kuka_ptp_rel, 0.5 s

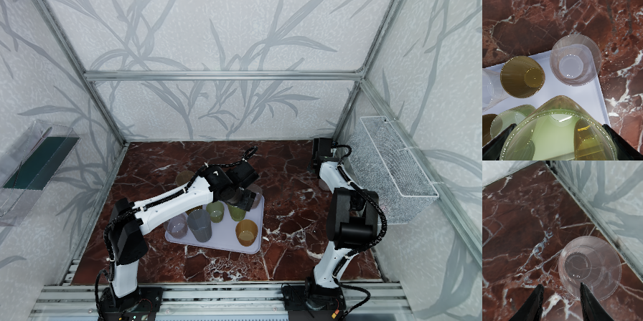R joints -6 104 76 -26 20 21, 456 -415 126, 51 -39 -77, -57 -82 4, 38. L joints -55 113 105 -59 -12 -29, 295 -55 165, 37 -17 -91, -40 -92 1, 82. Camera -118 -60 883, 64 -1 -77, -1 -100 0

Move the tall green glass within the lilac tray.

R: PTP_REL {A1 -1.65, A2 5.93, A3 1.02, A4 7.07, A5 -0.98, A6 -1.96}
R: GRIP(36.7)
L: PTP_REL {A1 -0.19, A2 0.19, A3 -6.55, A4 8.18, A5 -0.62, A6 -0.28}
L: GRIP(77.8)
